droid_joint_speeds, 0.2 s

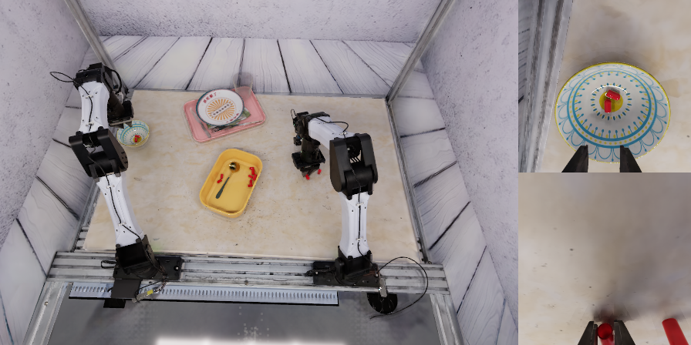R joints 17 127 93 -66 0 0, 356 -200 18, -17 -4 -99, 29 -96 -1, 11. L joints 17 144 143 -82 0 1, 484 461 109, 13 4 -99, 30 -95 0, 21. Camera -165 -37 951, 48 1 -87, 3 -100 1

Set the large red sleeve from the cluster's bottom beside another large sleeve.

[0.00, 0.00, 0.01, 0.00, 0.00, 0.00, 0.94, 0.00, 0.00, 0.00, 0.00, 0.00, 0.00, 0.75]
